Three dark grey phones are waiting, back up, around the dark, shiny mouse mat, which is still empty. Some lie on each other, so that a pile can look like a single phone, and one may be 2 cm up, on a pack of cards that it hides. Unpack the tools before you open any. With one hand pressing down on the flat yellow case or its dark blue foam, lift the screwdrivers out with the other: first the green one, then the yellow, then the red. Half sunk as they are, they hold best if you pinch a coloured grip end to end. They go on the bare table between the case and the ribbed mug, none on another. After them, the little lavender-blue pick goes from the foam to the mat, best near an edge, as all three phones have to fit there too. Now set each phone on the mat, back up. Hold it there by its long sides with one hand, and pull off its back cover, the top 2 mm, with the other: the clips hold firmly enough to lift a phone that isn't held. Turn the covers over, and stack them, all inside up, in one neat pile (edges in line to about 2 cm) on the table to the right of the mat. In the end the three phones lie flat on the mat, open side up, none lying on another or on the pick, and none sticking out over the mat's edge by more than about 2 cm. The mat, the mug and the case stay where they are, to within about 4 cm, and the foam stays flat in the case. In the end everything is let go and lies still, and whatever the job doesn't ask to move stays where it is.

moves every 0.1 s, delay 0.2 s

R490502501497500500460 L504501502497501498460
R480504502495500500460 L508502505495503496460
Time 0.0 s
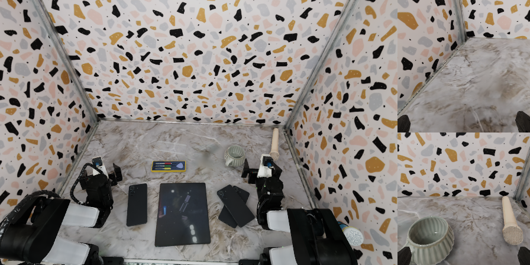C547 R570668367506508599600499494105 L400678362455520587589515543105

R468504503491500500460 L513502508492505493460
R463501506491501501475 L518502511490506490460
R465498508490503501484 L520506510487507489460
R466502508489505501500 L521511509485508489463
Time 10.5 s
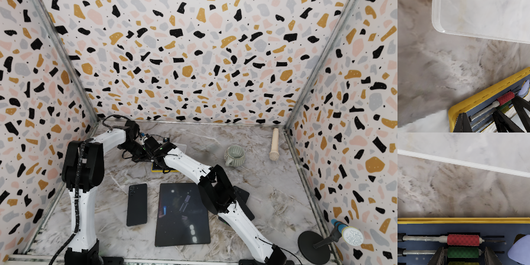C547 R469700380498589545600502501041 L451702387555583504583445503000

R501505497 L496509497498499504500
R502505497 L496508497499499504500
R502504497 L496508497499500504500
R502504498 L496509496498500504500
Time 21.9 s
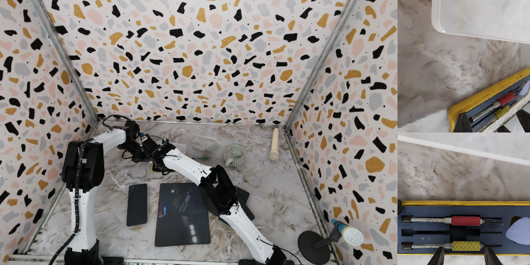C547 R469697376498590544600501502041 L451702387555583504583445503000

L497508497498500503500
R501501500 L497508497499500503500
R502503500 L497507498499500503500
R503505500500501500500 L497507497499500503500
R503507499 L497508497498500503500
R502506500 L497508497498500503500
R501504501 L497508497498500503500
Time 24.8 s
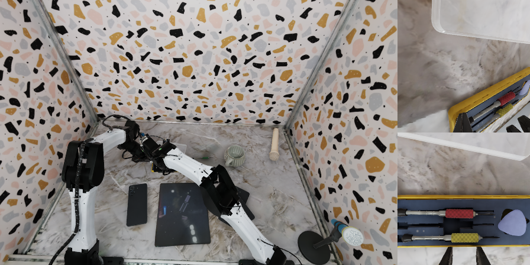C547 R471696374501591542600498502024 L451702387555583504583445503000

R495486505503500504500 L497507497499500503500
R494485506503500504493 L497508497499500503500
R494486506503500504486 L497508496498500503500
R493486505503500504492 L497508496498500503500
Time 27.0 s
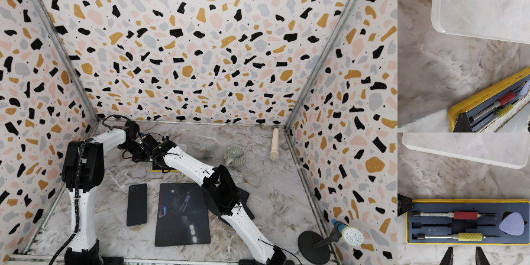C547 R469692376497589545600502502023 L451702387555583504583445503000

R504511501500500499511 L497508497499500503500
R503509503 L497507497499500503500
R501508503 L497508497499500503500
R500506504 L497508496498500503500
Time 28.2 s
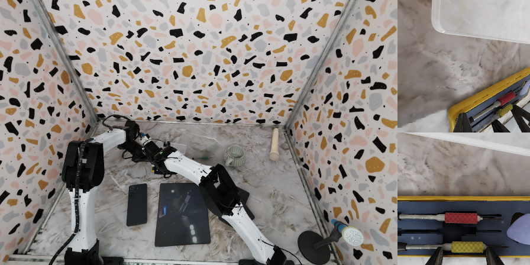C547 R470700375498590544600501502043 L451702387555583504583445503000

R502503501 L497508496498500503500
R502503501 L497508497498500503500
R502503501 L497508497499500503500
R502503500 L497507497499500503500
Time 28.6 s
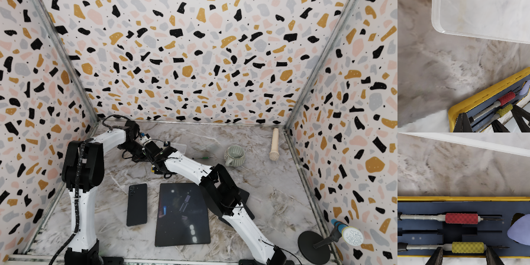C547 R470700375497589545600502502043 L451702387555583504583445503000

R502503500 L497508497499500503500
R502503500 L497508496498500503500
R502503500 L497508496498500503500
R502503500 L497508496498500503500
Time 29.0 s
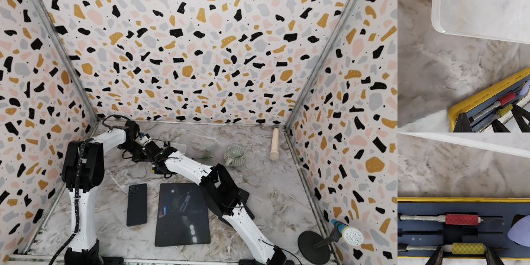C547 R470700375497589545600502503043 L451702387555583504583445503000

R502503500 L497508497498500503500
R502503499 L497508497499500503500
R502503499 L497508497499500503500
R502503499 L497508497499500503500
R502502499 L497508496498500503500
R502502499 L497508496498500503500
R502502499 L497508497498500503500
R502502499499501499480 L497508497498500503500
R502502500499501499480 L497508497499500503500
R501502499499500499489 L497507497499500503500
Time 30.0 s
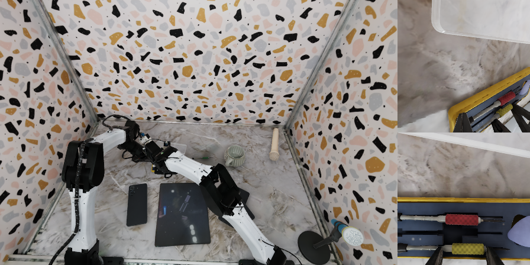C547 R470700375497589545600502503039 L451702387555583504583445503000

R499502498499500499494 L497508497499500503500
R499502498499500499494 L497508496498500503500
R499502498499500499494 L497508496498500503500
R498494498500500500504 L497508496498500503500
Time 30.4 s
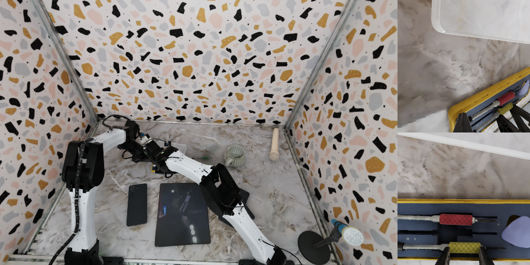C547 R471700375497590544600502502030 L451702387555583504583445503000

R497486499 L497508497498500503500
R496479500 L497508497499500503500
R495472502 L497508497499500503500
R494477502502500503500 L497508497499500503500
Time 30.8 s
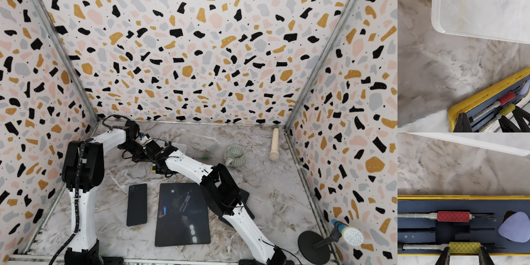C547 R472699375499590543600500502030 L451702387555583504583445503000

R496486502 L497508496498500503500
R497493501 L497508496498500503500
R495493502 L497508496498500503500
R494492502503500502500 L497508497498500503500
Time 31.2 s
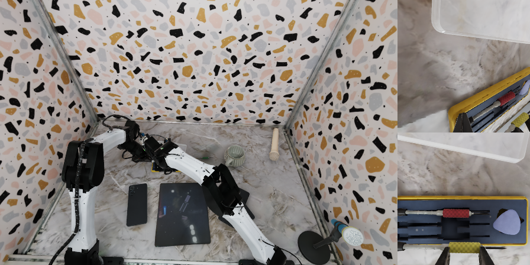C547 R472695375499590543600500502030 L451702387555583504583445503000

R494492503503500503500 L497508497499500503500
R495492504503501503500 L497508497499500503500
R495492504503501503500 L497508497499500503500
R495492504503501503500 L497508496498500503500
R496493504503500502500 L497508496498500503500
R497493503 L497508496498500503500
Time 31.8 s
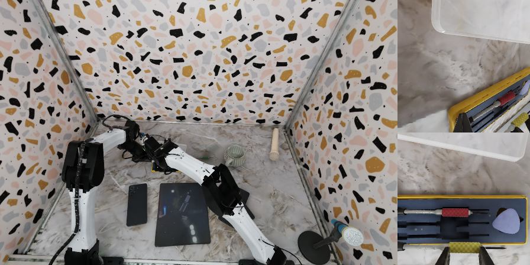C547 R472695375499590543600500502030 L451702387555583504583445503000

R498494502 L497508497498500503500
R499494501 L497508497499500503500
R499495501 L497508497499500503500
R500495500 L497508497499500503500
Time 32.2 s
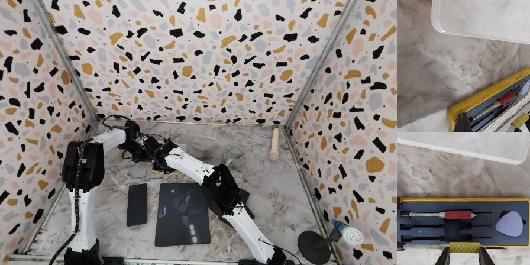C547 R471694375498590544600501502029 L451702387555583504583445503000

R500495500 L497508496498500503500
R500495500 L497508496498500503500
R500496500 L497508496498500503500
R500497500 L497508497498500503500
L497508497499500503500
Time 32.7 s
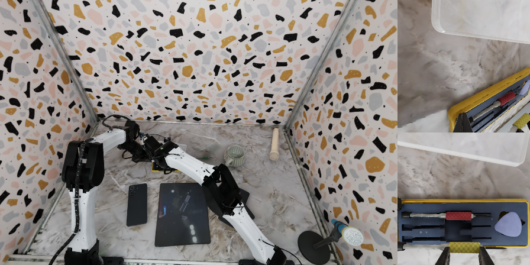C547 R471694376498590544600501502029 L451702387555583504583445503000

L497507497499500503500
L497508497499500503500
L497508496498500503500
R510501502 L497508496498500503500
R519502504 L497508496498500503500
R533503507499499499500 L497507497498500503500
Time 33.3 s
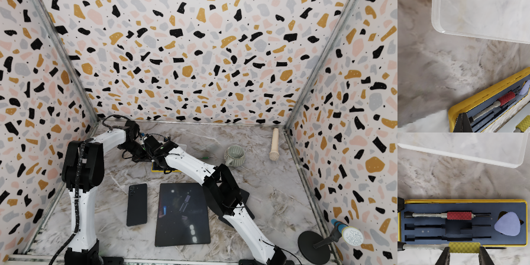C547 R471693376498589545600502502029 L451702387555583504583445503000

R541503512 L497508497499500503500
R543505516499498501500 L497507497499500503500
R543507517499498502500 L497508497499500503500
R540508514499496502500 L497508496498500503500
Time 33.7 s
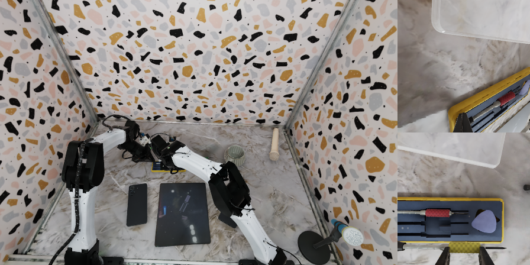C547 R480692376499589545600500503029 L451702387555583504583445503000

R536509511499495502500 L496508496498500503500
R536508511499495502500 L497508496498500503500
R537508512499495502500 L497508497498500503500
R537508512498495502500 L497508497499500503500
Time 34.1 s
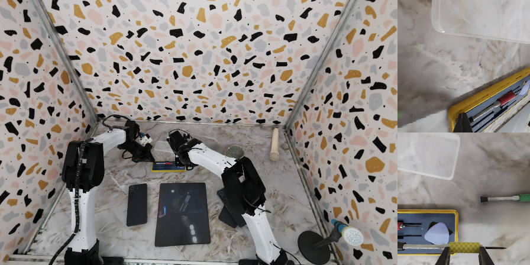C547 R495692380499589546600499503029 L451702387555583504583445503000

R538510511498495502500 L497507497499500503500
R539512510498495502500 L497508497499500503500
R530513506498495502500 L497508496498500503500
R519518504498496502500 L497508496498499503500
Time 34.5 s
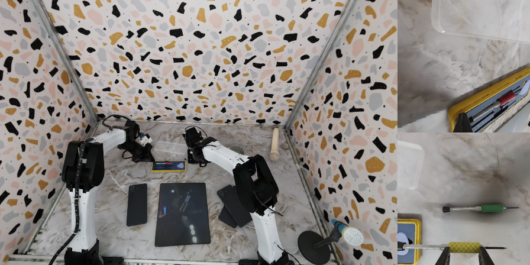C547 R508692384498589546600499505029 L451702387555583504583445503000

R508523502498496502500 L497508496498500503500
R503528500498496502500 L497508496498500503500
R500531498497497502500 L497508496498500503500
R499529498497498502500 L497508497498500503500
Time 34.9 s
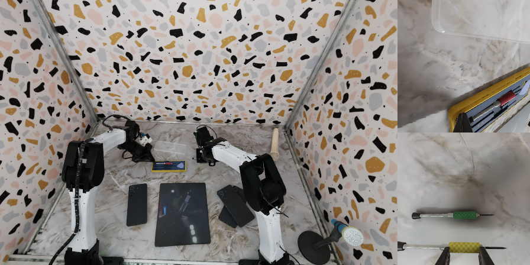C547 R516694387498589546600499506029 L451702387555583504583445503000

R499527497497499502500 L497508497499500503500
R500527496496499502500 L497508497499500503500
R501527495495499501500 L497508497499500503500
R501525495495499501514 L497508496498500503500
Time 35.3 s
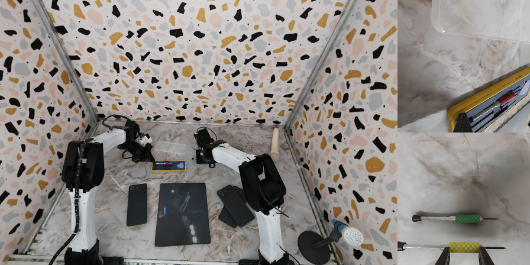C547 R515695387496587548600500508029 L451702387555583504583445503000

R501524495494499501512 L497508496498500503500
R502525494494499501507 L497508496498500503500
R502525494494499500500 L497508497498500503500
R502524494494499500500 L497508497499500503500
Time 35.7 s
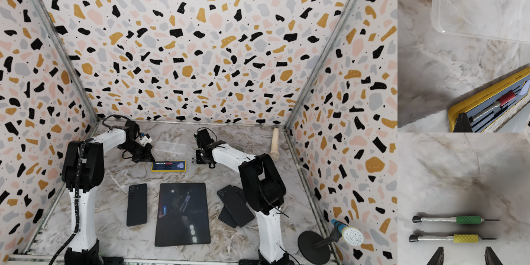C547 R515696387496587549600501508041 L451702387555583504583445503000

R503520495495500499500 L497508497499500503500
R502499497 L497508497499500503500
R500479500 L497508496498500503500
R485467499501501500500 L497508496498500503500
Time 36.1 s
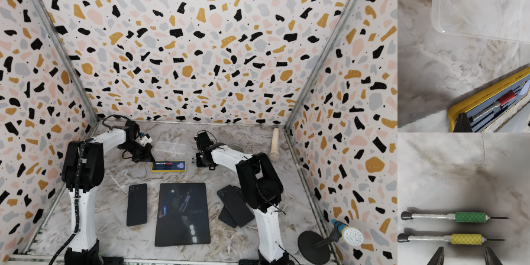C547 R515702386495589544600501509041 L451702387555583504583445503000

R469458499503501501500 L497508496498500503500
R457462499504503501500 L497508497498500503500
R451474494503503500500 L497508497499500503500
R454489491501504499500 L497508497499500503500
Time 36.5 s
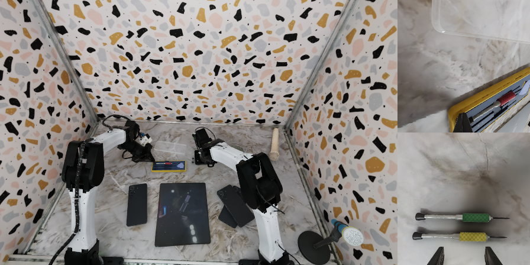C547 R511696387494589545600502509041 L451702387555583504583445503000

R473500492499505497500 L497508497499500503500
R476500494499507497500 L497508496498500503500
R472494496501507497500 L497508496498500503500
R463489498503507498500 L497508496498500503500
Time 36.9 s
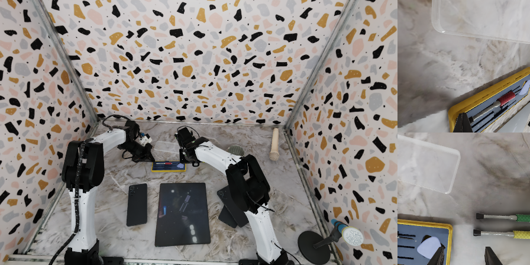C547 R495693385492588546599504510041 L451702387555583504583445503000

R469490495503505498500 L497508497498500503500
R470492493502505498500 L497508497499500503500
R474494494502506497500 L497507497499500503500
R473493497502506497500 L497508497499500503500
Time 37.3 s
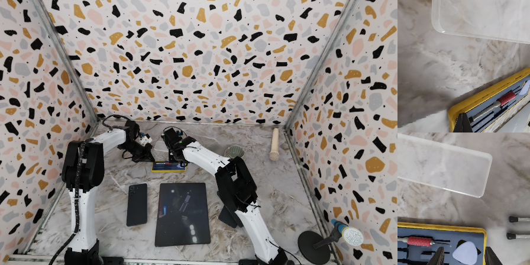C547 R483692385492587548600505508041 L451702387555583504583445503000

R476494494502505497500 L497508496498500503500
R487495492501504496500 L496508496498500503500
R494499493501504496500 L497508496498500503500
R497501496501504496500 L497508497498500503500
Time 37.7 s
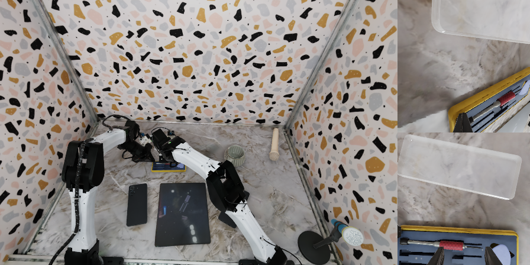C547 R473692385493587549600505506041 L451702387555583504583445503000

R495502498502504497500 L497508497499500503500
R494502497502503497500 L497508497499500503500
R494500496502503497500 L497508497499500503500
R496499497503502498500 L497508496498500503500
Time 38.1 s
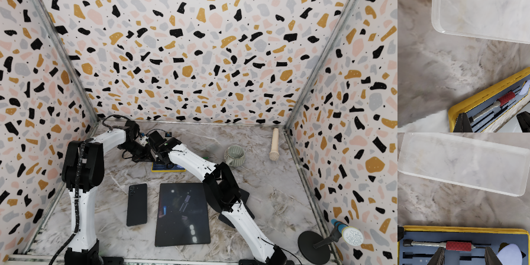C547 R471694384495587549600504504041 L451702387555583504583445503000

R499499498503502498500 L497508496498500503500
R501501499503502498500 L497508496498500503500
R501499499503502498500 L497508497498500503500
R500496500503502499500 L497508497499500503500
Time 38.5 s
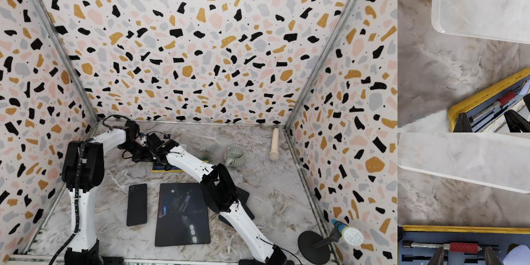C547 R469697383496587548600503504041 L451702387555583504583445503000

R499494500503502499500 L497508497499500503500
R500494500503502499500 L497508497499500503500
R500494500503502499500 L497508496498500503500
R500494500503502499500 L497508496498500503500
